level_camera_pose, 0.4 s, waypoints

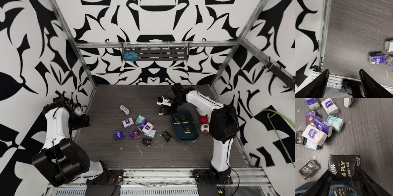R 124 697 444, -54 84 1, 9 5 99, 53. L -389 640 297, -2 99 14, 97 -1 25, 67. Camera 801, 0 78 63, 100 0 0
R531674361446584501509505599053 L403660324498599514597499525067

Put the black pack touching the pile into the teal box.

R541668354438578501501500600046 L403660324498599514597499525068
